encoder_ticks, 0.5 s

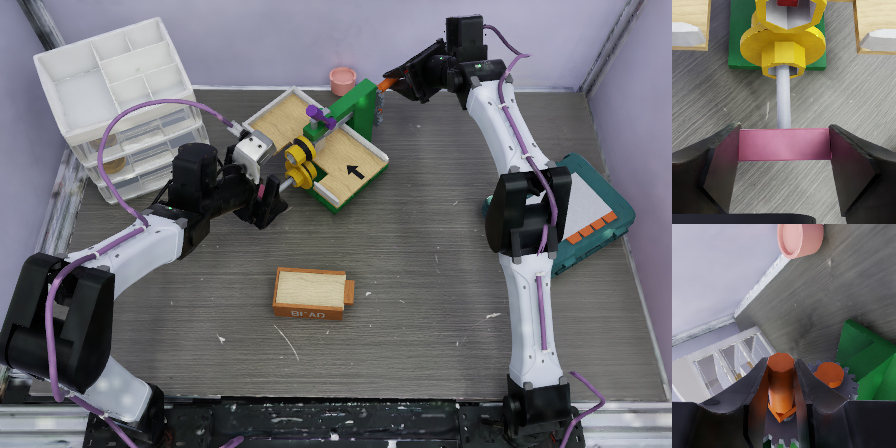R joints 9 144 139 -34 -20 67, 626 -119 171, 67 45 -60, -42 -43 -80, 18. L joints -17 91 49 11 25 11, 390 114 128, 61 -64 -46, -70 -71 5, 64. Camera -153 4 980, 49 -1 -87, -1 -100 0
2147,3684,3628,1656,1824,2810,18,1853,3083,2609,2173,2335,2178,64

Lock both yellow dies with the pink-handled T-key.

2147,3684,3628,1656,1824,2810,3,1740,3052,2516,2309,2100,2400,51
